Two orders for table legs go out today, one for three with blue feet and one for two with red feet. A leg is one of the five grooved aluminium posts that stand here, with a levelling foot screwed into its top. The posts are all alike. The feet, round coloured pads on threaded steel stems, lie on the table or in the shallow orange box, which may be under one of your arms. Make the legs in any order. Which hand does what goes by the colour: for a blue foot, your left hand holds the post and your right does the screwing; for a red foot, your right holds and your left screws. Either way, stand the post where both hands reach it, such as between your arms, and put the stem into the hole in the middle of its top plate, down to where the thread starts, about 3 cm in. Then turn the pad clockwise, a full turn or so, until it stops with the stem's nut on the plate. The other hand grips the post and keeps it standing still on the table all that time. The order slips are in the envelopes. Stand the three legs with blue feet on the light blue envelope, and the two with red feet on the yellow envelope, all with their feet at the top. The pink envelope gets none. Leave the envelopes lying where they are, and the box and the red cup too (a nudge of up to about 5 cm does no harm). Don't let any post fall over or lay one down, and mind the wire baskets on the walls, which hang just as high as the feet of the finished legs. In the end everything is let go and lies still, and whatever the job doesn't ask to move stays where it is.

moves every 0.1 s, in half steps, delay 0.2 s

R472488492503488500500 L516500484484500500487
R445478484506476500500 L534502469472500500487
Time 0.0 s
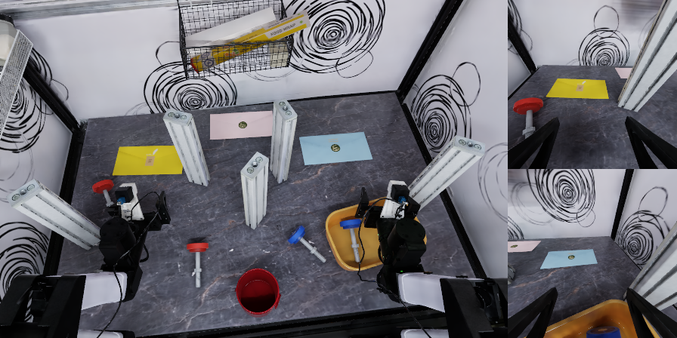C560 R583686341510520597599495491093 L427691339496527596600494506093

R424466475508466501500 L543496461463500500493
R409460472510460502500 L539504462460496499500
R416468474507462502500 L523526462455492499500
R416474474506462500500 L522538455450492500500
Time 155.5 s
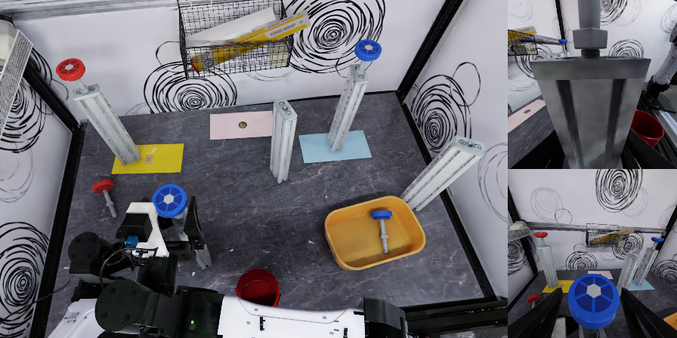C560 R465623304501500600600494499079 L469659305592499540540500408061

R492464496500438513500
R493464498500438513500
R493468495500438513500
R492470491502436512500
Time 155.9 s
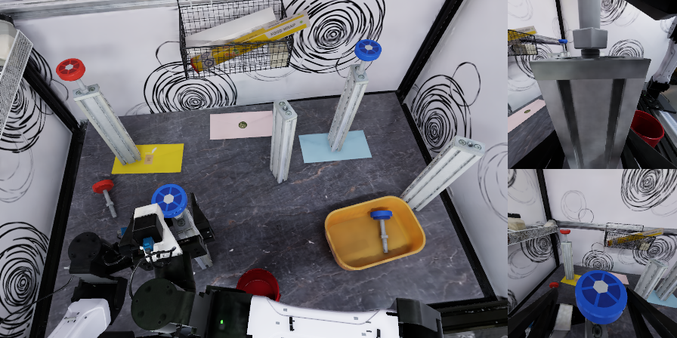C560 R463624303471502596595494529091 L469659305592499540540500408061

R493470488502436512500
R493468485502436512500
R495464481503436513500
R495464478503434513500
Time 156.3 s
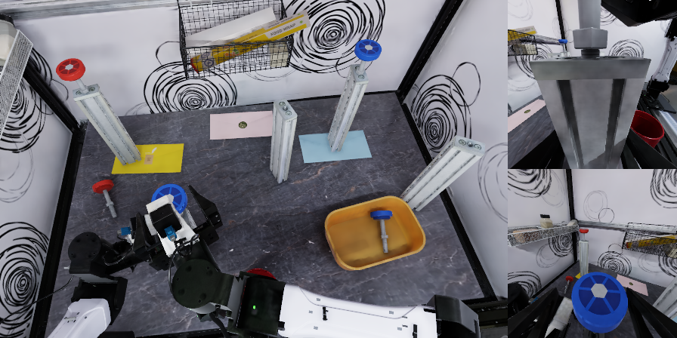C560 R462624304446504584584496555091 L469659305592499540540500408061

R496466477503434513500
R497466474505434512500
R498466470505434512500
R500466466505432512500
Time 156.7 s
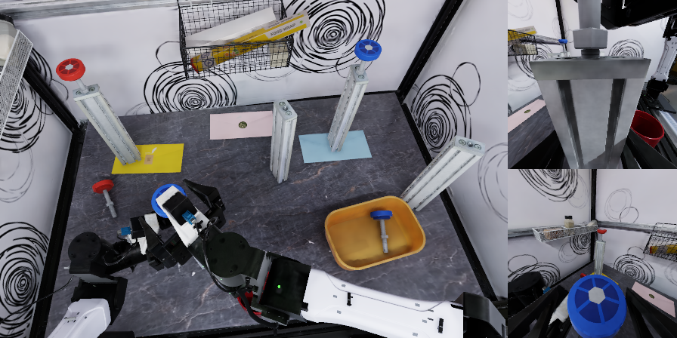C560 R462624304425504566566498575091 L469659305592499540540500408061

R503466463505432512500
R508464462506432510500
R508466460506432510500
R511466460506432510500
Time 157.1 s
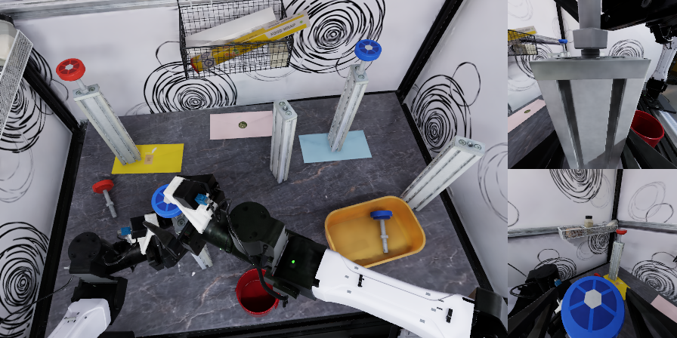C560 R461624304409505542542500591091 L469659305592499540540500408061

R509466461506430510500
R506466464506430510500
R503470466506432510500
R507476465506432508500
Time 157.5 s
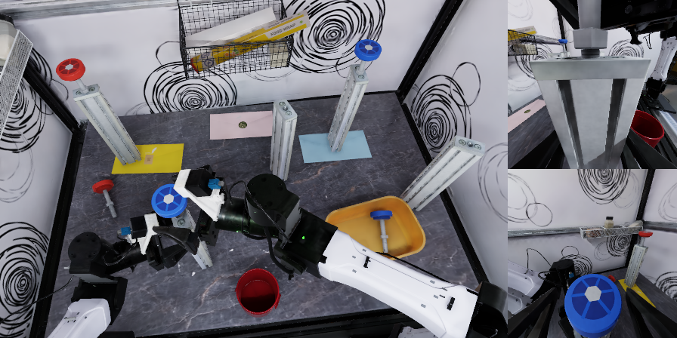C560 R463623303401504514515502599091 L469659305592499540540500408061

R511478467506432508500
R514478470506432508500
R517482470506434508500
R518488472505434506500
